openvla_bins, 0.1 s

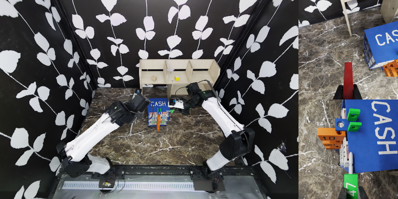R 170 74 801, -57 38 73, 3 -87 48, 17. L -77 48 692, 0 -12 99, 97 24 3, 12. Camera 883, 1 -64 -77

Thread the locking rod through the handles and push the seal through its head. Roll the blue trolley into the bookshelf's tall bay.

128 128 128 128 128 128 7 137 123 121 137 127 125 0
